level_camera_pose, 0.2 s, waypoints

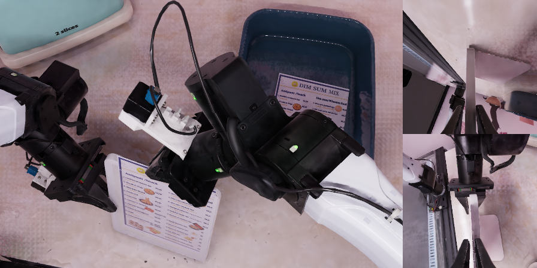R -57 575 186, -70 71 7, 37 28 88, 4. L -141 713 178, 57 71 -43, 32 29 90, 14. Camera 808, 0 93 38, 100 0 0
R486644296430571507537528588004 L465678294557571457532529590014

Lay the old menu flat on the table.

R485641297428569504533530590000 L464679295556571458531529590000
